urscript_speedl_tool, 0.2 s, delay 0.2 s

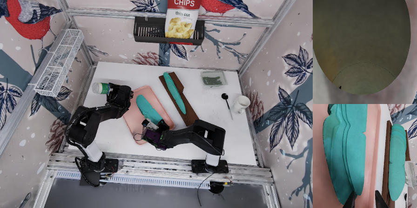R 47 922 397, 8 51 86, 47 -78 42, 24. L -269 815 571, -63 23 74, -34 77 -53, 62. Camera 969, 2 87 50, 100 -2 0

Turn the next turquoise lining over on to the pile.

speedl(in_tool([-0.022, 0.018, -0.035, 0.74, 0.06, 0.66]), a=5) # right
rq_move(189) # right
speedl(in_tool([0.100, -0.044, -0.112, 0.23, 0.29, 0.08]), a=5) # left
rq_move(198) # left
